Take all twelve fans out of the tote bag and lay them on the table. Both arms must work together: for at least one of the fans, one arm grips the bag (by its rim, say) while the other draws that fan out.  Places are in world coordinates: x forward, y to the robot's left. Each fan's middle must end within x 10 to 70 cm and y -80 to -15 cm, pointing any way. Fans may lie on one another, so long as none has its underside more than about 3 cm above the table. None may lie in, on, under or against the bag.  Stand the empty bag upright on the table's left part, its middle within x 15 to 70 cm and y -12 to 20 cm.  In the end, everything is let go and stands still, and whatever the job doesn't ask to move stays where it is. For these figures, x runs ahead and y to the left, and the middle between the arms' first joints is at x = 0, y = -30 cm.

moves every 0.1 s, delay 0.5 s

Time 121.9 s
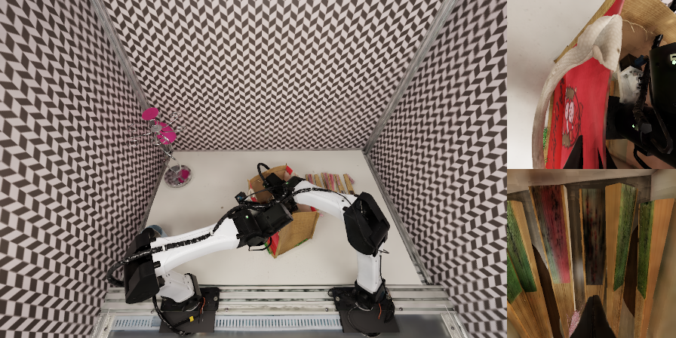C551 R528709359496599515594498535000 L507673343510571570575448542012

R506518497498501496500
R507518496498501495500
R502515495498501496500
R496510495
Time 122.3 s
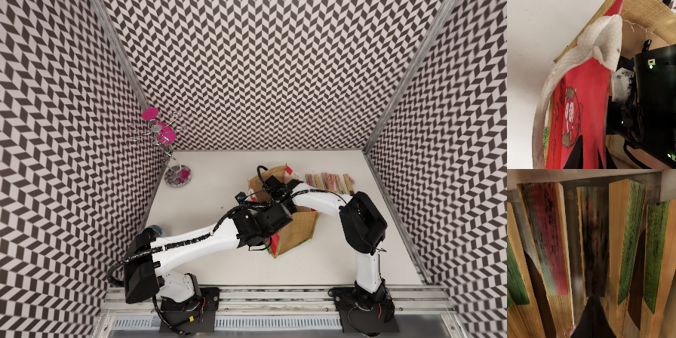C551 R527712360496599516594498535000 L507673343510571570575448542012

R488505494
R481506492
R479506491
R481507490
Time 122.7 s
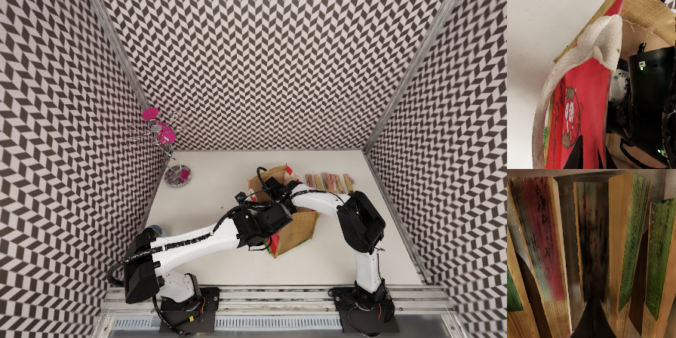C551 R528716359499599515594496534000 L507673343510571570575448542012

R488498491
R492489492497500500500
R496477488496498502500
R499466486496497504500
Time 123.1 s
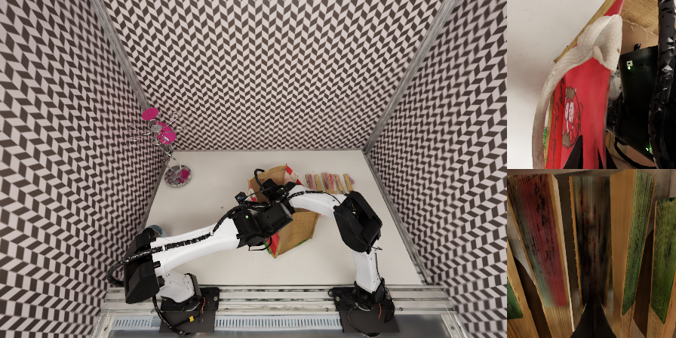C551 R525716359500598517594494533000 L507673343510571570575448542012

R503466485497496505540
R503466486498495507540
R502474490499495506540
R501485490498496504529
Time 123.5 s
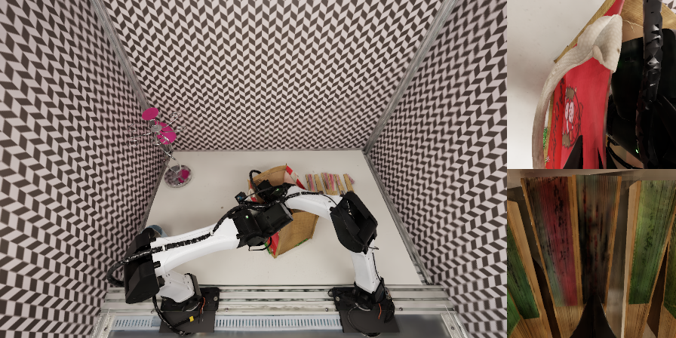C551 R523715358501599517594493533000 L507673343510571570575448542012

R501492492498497502521
R500493494498498502507
R500492495498498502500
R499491495499498502500
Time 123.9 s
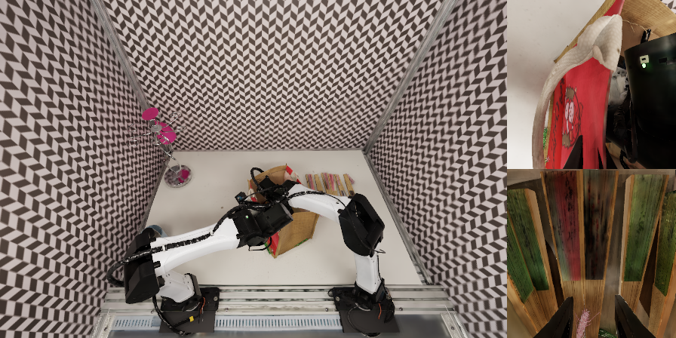C551 R524707355497599515593498536046 L507673343510571570575448542012

R500491497
R499492498
R499495499
hold
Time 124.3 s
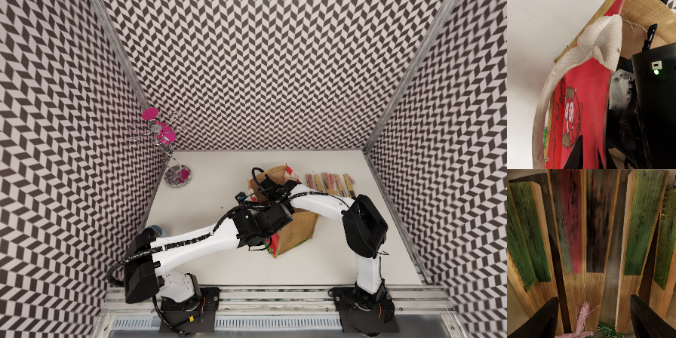C551 R524708354497599514593498537067 L507673343510571570575448542012

hold
hold
hold
R499504500499501501494
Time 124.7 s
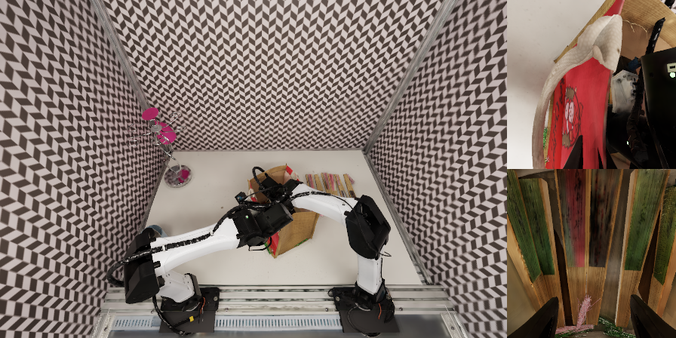C551 R524705353495599513593500538067 L507673343510571570575448542012

R499507499499502502494
R498513498499503503500
R497517498499505504500
R495515500499505505500
R493512502500505505500
R493507504501504505500
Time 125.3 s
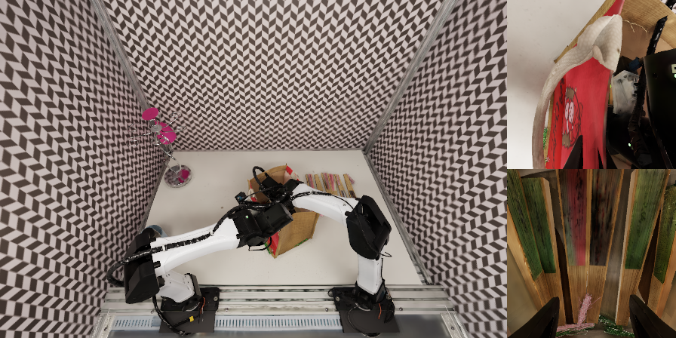C551 R524706353494599513592501538062 L507673343510571570575448542012

R495506503501504503500
R497504503501503502500
R497503503501503502500
R498503502
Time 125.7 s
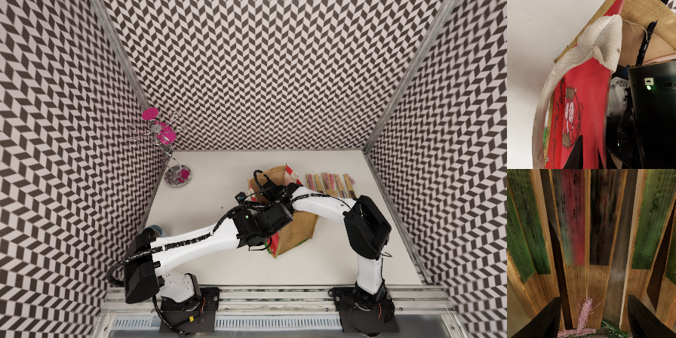C551 R524710351493599511593503536062 L507673343510571570575448542012

R499503502
R499502502
R499501502
hold
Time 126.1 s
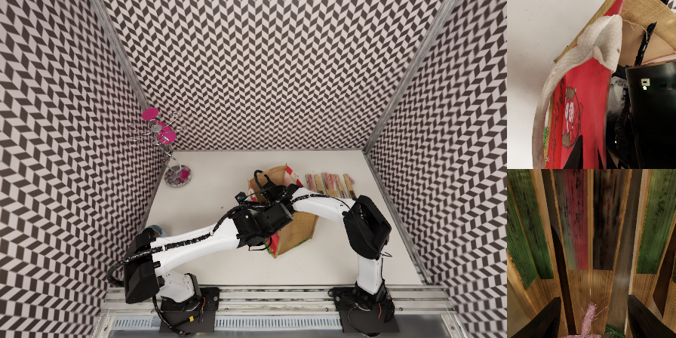C551 R523711351491599511594504535062 L507673343510571570575448542012

hold
hold
hold
R501505499
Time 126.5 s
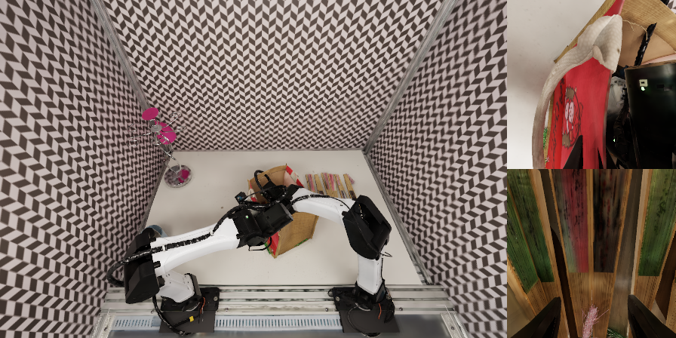C551 R523711352490599512594505533062 L507673343510571570575448542012

R501508499
R501515500
R500520500
R499521501
R499521500
R499516501
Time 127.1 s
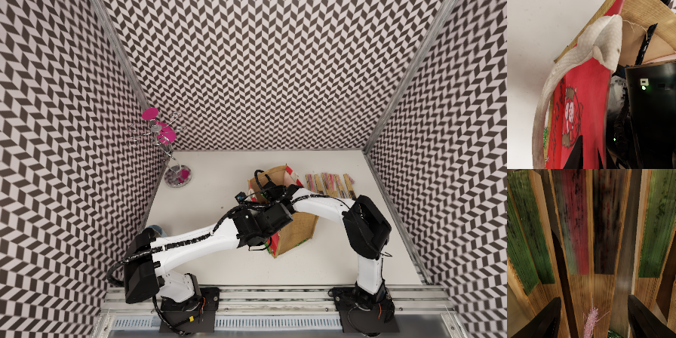C551 R523712352490599512594506533062 L507673343510571570575448542012

R499512500
R499509500
R500508499
R501509498
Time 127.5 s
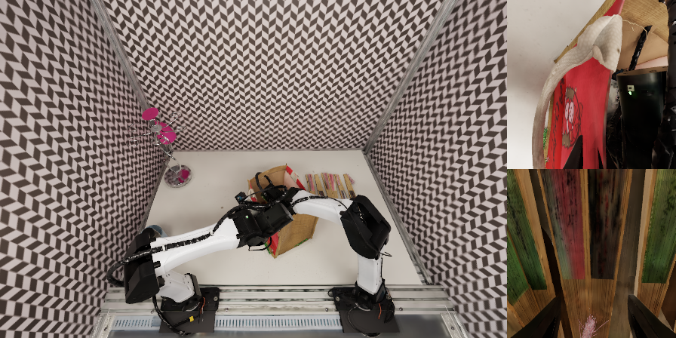C551 R523716352490599512594506533062 L507673343510571570575448542012

R502509498498499498500
R502508498
R501505499
R501505499
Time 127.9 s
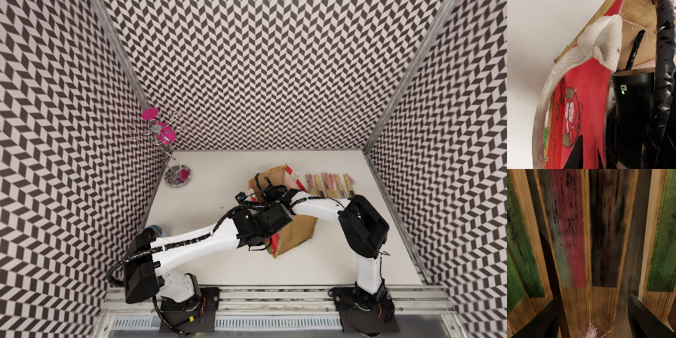C551 R523717352489598513594506533062 L507673343510571570575448542012

R501505499
R500505499
R501505499
R501505499
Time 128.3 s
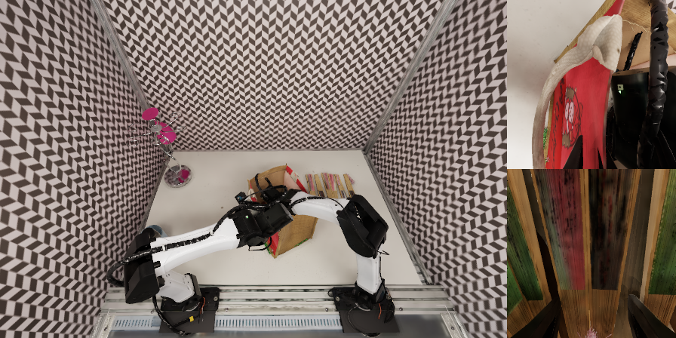C551 R523718352489599513594506533062 L507673343510571570575448542012

R501505499
R501505499
R501505499
R501505499
R501505499499500499460
R501505499499500499460
R499505497498499500460
R499505497498499499460
R499505497498499499460
R499505497
R499506497
R500506497
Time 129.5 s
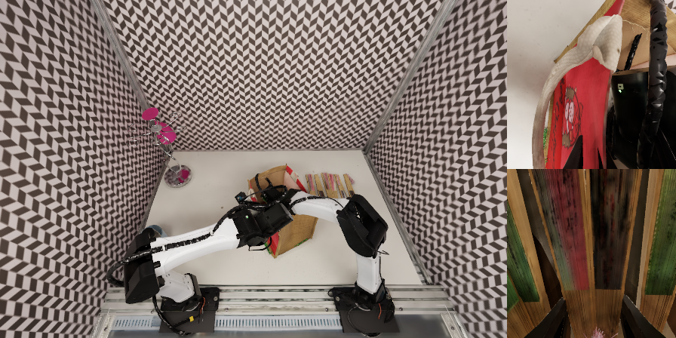C551 R524718352490599513594505532048 L507673343510571570575448542012

R499500497
R500495497
R499478498
R499462498
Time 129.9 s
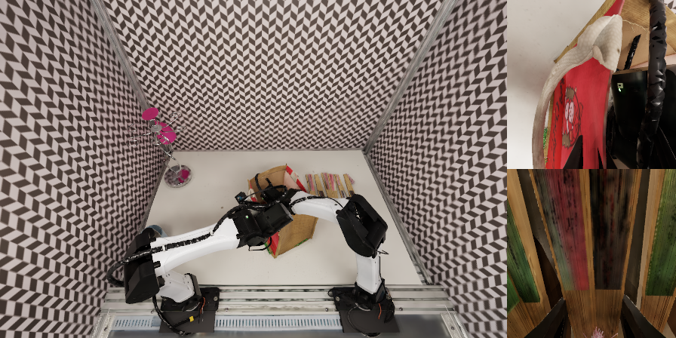C551 R523718352491599513594505532048 L507673343510571570575448542012

R499455498
R499452500
R501461500
R501467500503500502490
R500472500504500503490
R498472502505500504490
R497472503505500504490
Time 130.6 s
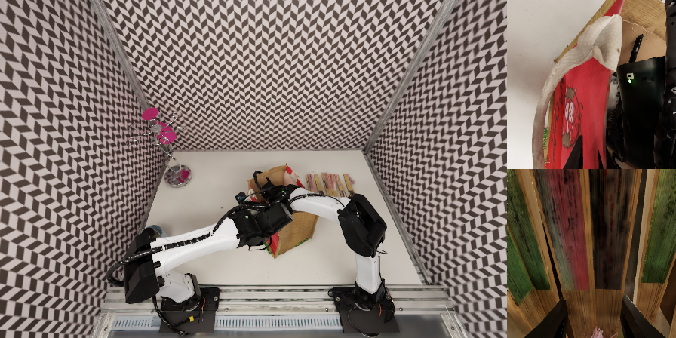C551 R523712352492599509594505532048 L507673343510571570575448542012

R497472504505500505490
R497475504505500504490
R497482504504500503490
R498492502
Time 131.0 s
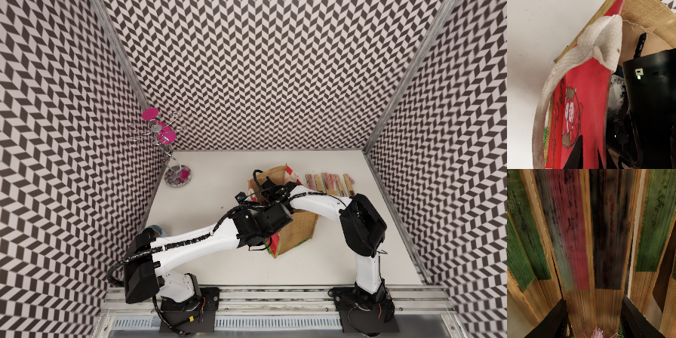C551 R524711351494600507595503532048 L507673343510571570575448542012

R500500501
R501502500
R501502501
R500502501
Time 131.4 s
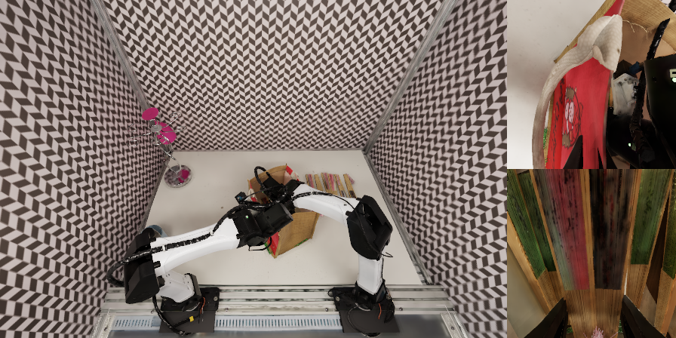C551 R523704352490599511594506533048 L507673343510571570575448542012

R500502501
R500502501
R500502501
R500502501
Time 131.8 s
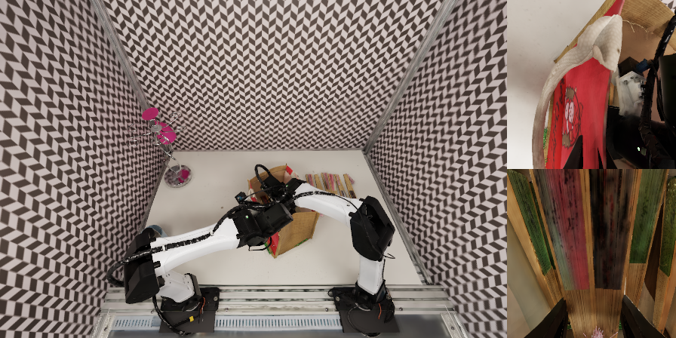C551 R523703352490599511594506533048 L507673343510571570575448542012

R500502501
R500502500
R500496500501499501490
R501490500501498501490
R504470501506493504490
R507451502511488507490
R506427506517487513490
R505415510522489516490
R502414515520493516490
R497416519518495515490
R495415520513497511490
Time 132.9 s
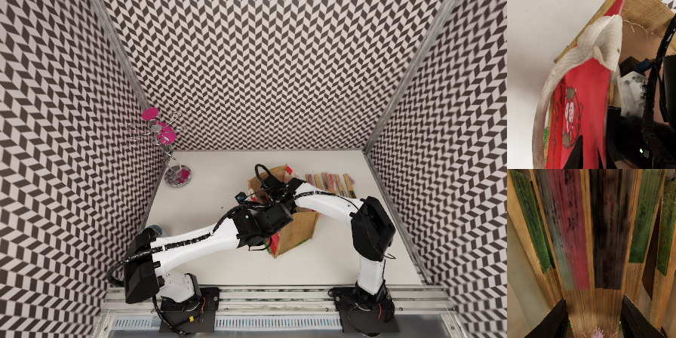C551 R523699352488598514593506537048 L507673343510571570575448542012

R497415516509497508490
R503422509504497504490
R508440503
R529474501495499492490
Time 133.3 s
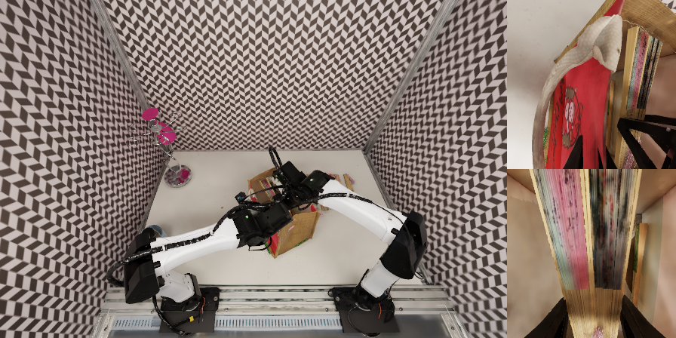C551 R524671357470589533588512546048 L507673343510571570575448542012

R546497501494500488490
R570514504495501484490
R581514509498501485490
R587508511502500486490
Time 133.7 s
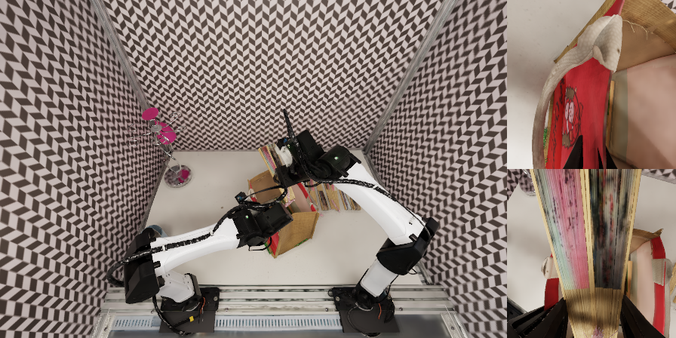C551 R523639364460579547586515548048 L507673343510571570575448542012

R587501511506498487490
R575508505505498489490
R565519499502499490490
R544540483497504494490
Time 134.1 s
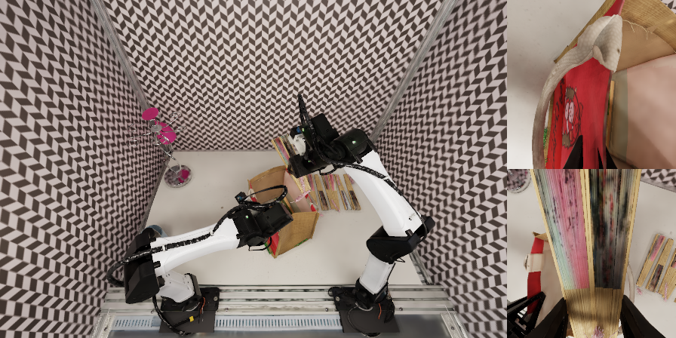C551 R542640368474586543590505543048 L507673343510571570575448542012

R530554471493508498490
R520565460490512501490
R518566459490516503490
R519569460490520503490
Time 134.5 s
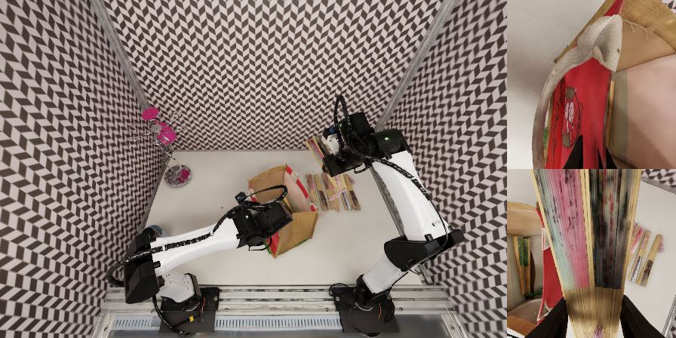C551 R572644369489589544593493536048 L507673343510571570575448542012

R519571459489522503490
R517571462490521503490
R516570464491520503490
R511565474496515503490
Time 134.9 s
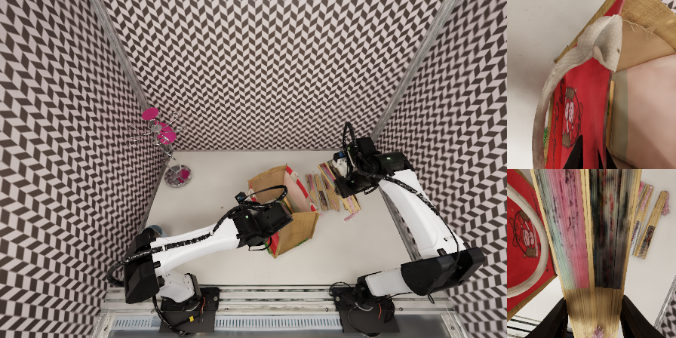C551 R581666354497596529595494529048 L507673343510571570575448542012

R507561483500510503490
R502550495503506503490
R500542502505503503490
R498531507506502503490
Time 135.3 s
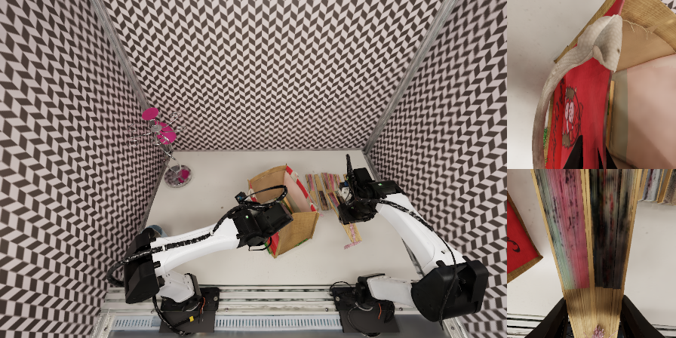C551 R588691338502599512599497510048 L507673343510571570575448542012

R497527507504502503490
R497520505503501503490
R497516503502501503490
R498511501501501503490
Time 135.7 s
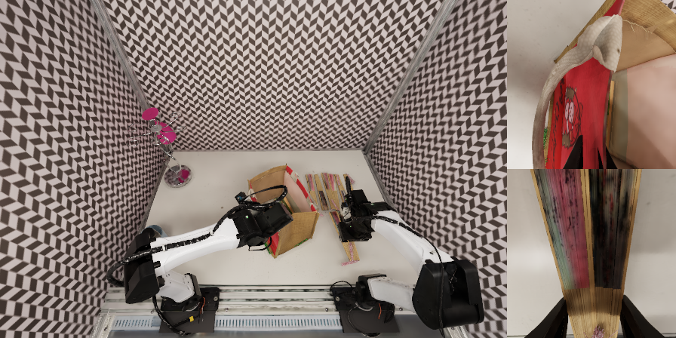C551 R591708331503600509600497503047 L507673343510571570575448542012

R498508499
R498507497
R497506495
R497506494
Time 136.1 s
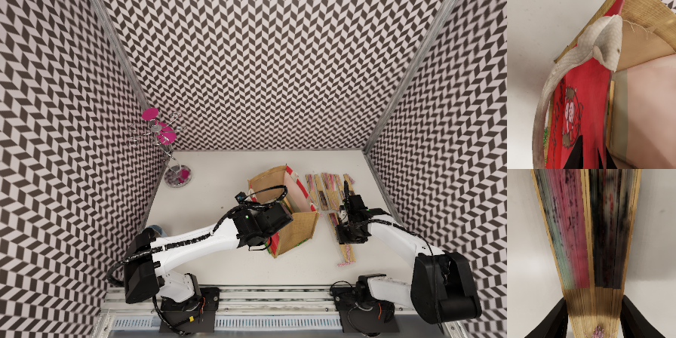C551 R591714334502599513600498502047 L507673343510571570575448542012

R497507494
R498506495
R498503497
R499501498
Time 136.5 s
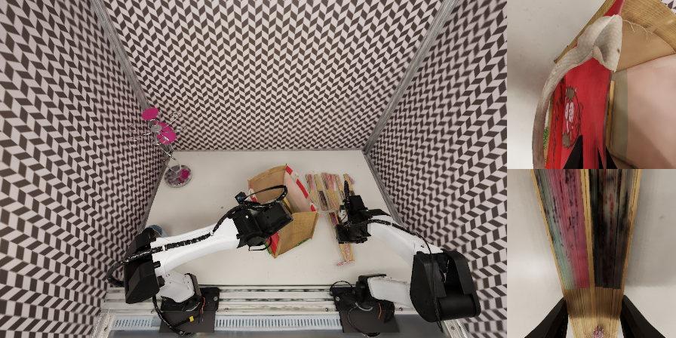C551 R591715334502599513600498502047 L507673343510571570575448542012

hold
hold
hold
hold
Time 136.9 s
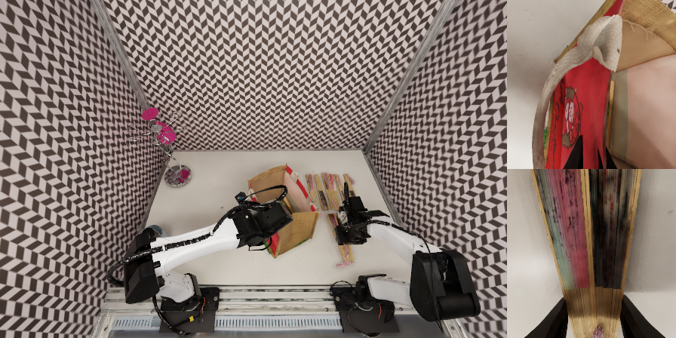C551 R591716333501599512600499501047 L507673343510571570575448542012

R500500500500500500514
R500499500501500500514
R500494500501500500513
R500489500
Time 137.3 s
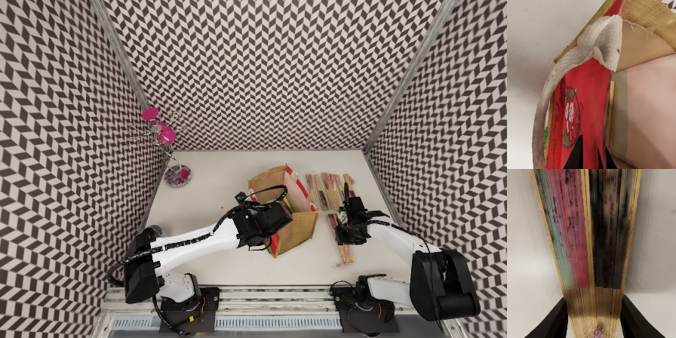C551 R590716333500599512600500501047 L507673343510571570575448542012

R499471504
R498454509502499500500
R492433525506496500500
R488424532508494500500
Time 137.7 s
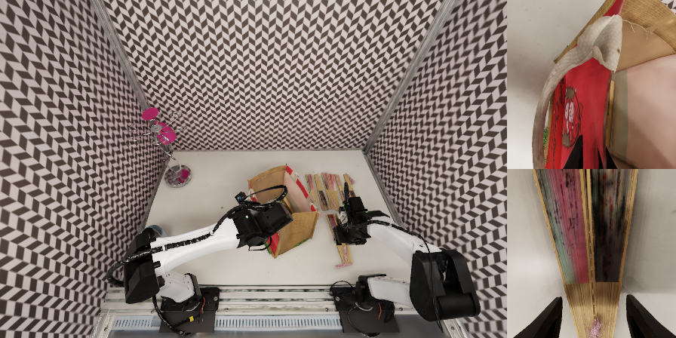C551 R590716333500599513600500501060 L507673343510571570575448542012

R486422535507492500500
R485426535506491499500
R484428536506490499500
R483426538507489498500
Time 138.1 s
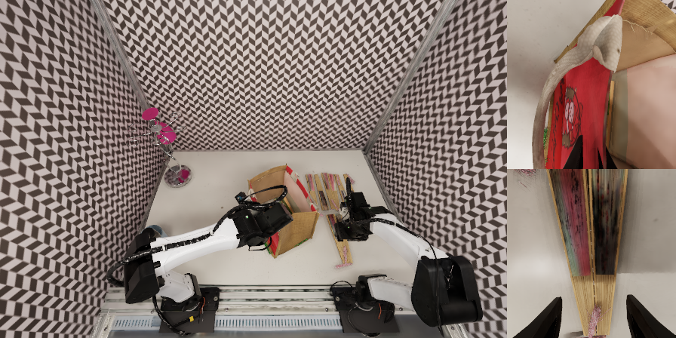C551 R590705338499598518600500501060 L507673343510571570575448542012

R482423541508489498500
R482422543508489498500
R475437530506489499460
R468453516503488499460
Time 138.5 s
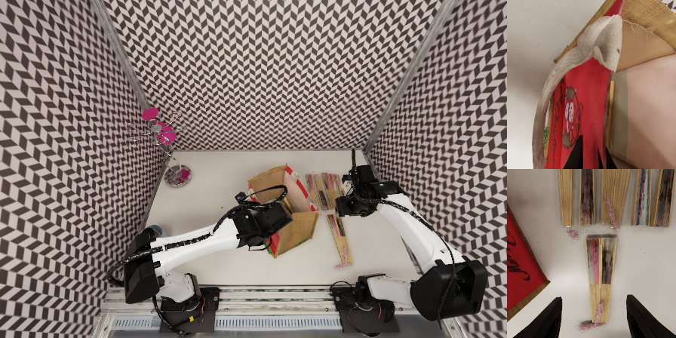C551 R585678354496595531600501508060 L507673343510571570575448542012

R449478489497487500460
R435493474494486501479
R428504464491487502493
R429506465492490503500
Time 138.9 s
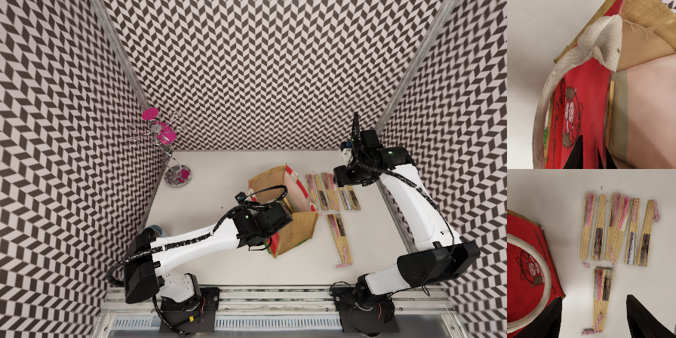C551 R578650372493589545599500517041 L507673343510571570575448542012

R429507468493492504500
R426508468494492504500
R438522474492495501500
R452537481490497497500
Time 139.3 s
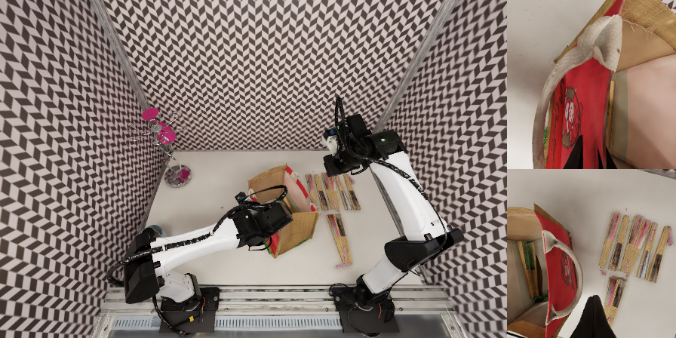C551 R558644366483590540594502535000 L507673343510571570575448542012

R474558492488501492500
R487573499487502489500
R491578502489503490500
R489576505492503492500
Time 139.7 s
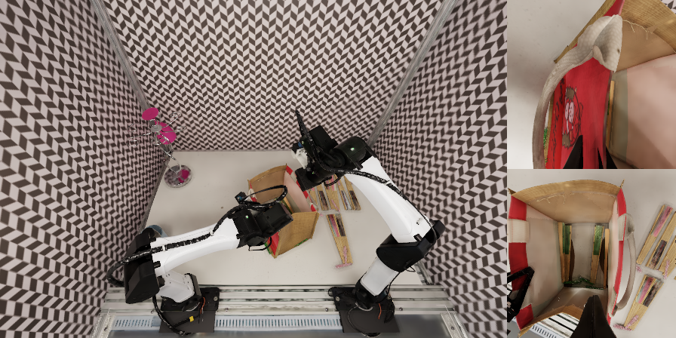C551 R533648354475592530587508548000 L507673343510571570575448542012

R484570507498503495500
R481566508501503497500
R480560509503503499500
R482556511504503499500
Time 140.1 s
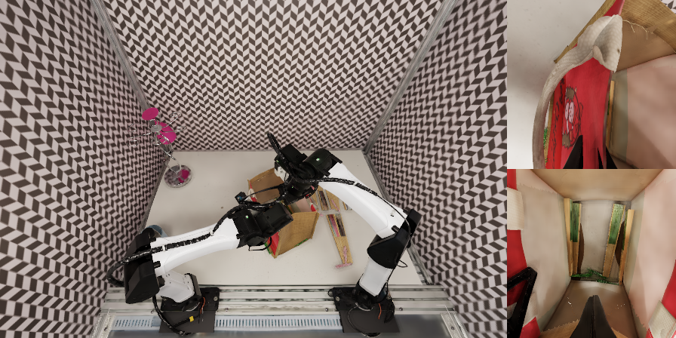C551 R529669350487598514589505546000 L507673343510571570575448542012

R485544512505503499500
R487534510505503499500
R490519508505502500500
R493510506504501500500
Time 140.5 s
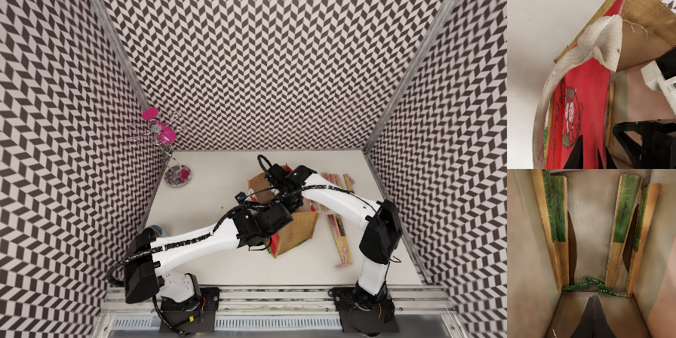C551 R526692350493599508590503544000 L507673343510571570575448542012

R497505504503500499500
R499505502
R500505501501500497500
R500505500501500497500
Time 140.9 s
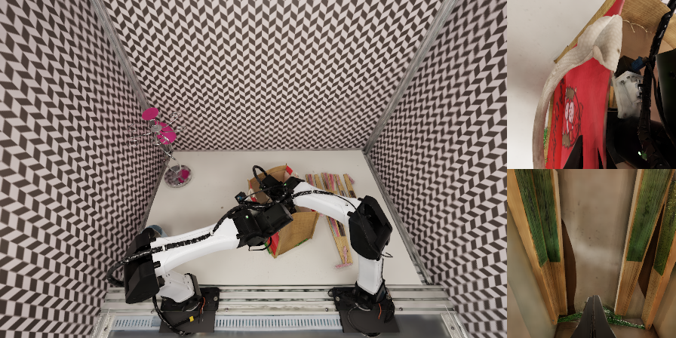C551 R523704351493599510591502541000 L507673343510571570575448542012

R501505500
R500503500
hold
hold
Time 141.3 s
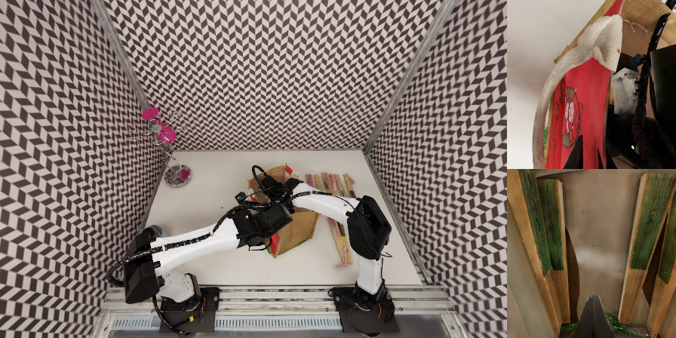C551 R522704353492599512591502541000 L507673343510571570575448542012

hold
hold
hold
R495500498498499505500
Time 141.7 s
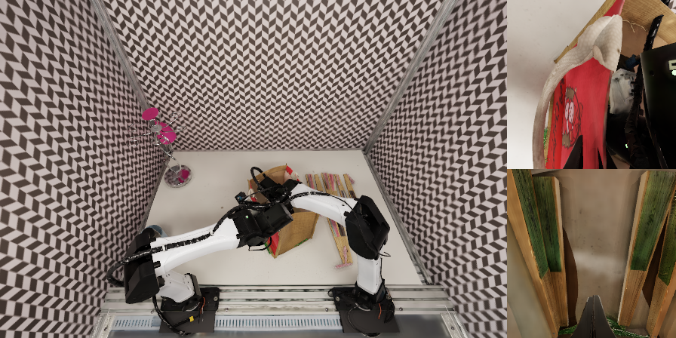C551 R522705352494599513591500541000 L507673343510571570575448542012

R491502497496499510500
R482504493492498519500
R476504489488498526500
R471501489487497532500
R466495491488497536500
R469491493492496531500
R472487497496496526500
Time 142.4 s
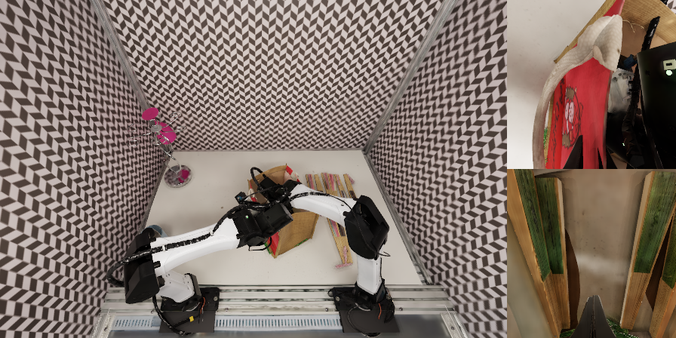C551 R521707351490599510591505541000 L507673343510571570575448542012

R478492500499497519500
R485500501500498514500
R491504502501498510500
R493506502501498508500
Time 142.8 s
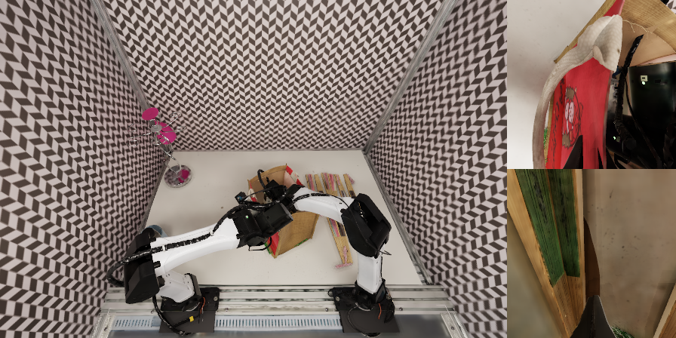C551 R516714347468594495587532537000 L507673343510571570575448542012

R494503501500498506500
R496503501500498505500
R497503501500499503500
R498503500500499503500
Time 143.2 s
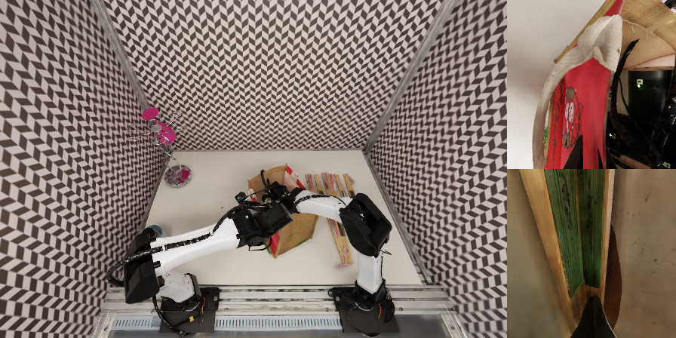C551 R512715347457590494583542538000 L507673343510571570575448542012

R498503500500498503500
R499503500500499503500
R503503501501499500500
R508503503501499497500
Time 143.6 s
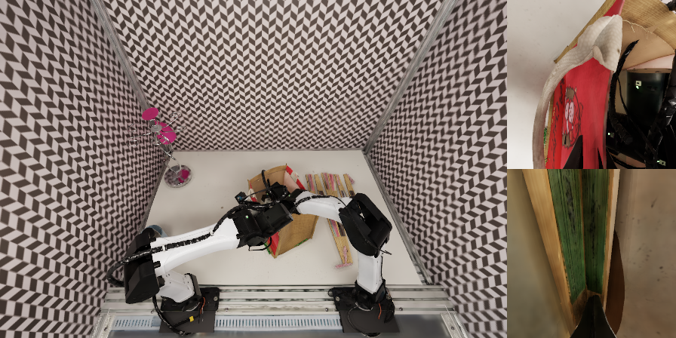C551 R511715347455589494581544538000 L507673343510571570575448542012

R516503506503500492500
R522504508504500489500
R528504511505501486500
R535504514506502482500
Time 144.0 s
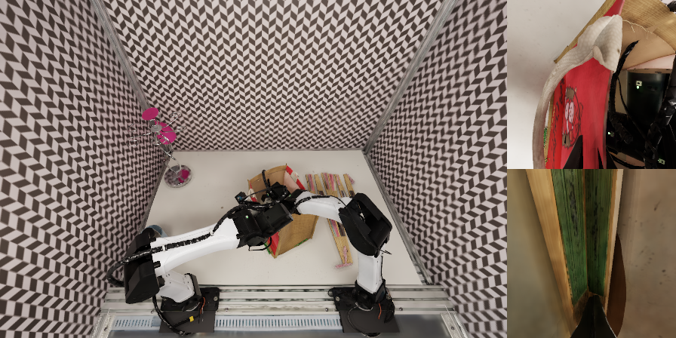C551 R510715347452588494580546538000 L507673343510571570575448542012

R539505514507503480500
R541505513507503479500
R542506512506503479500
R546506512506503478500
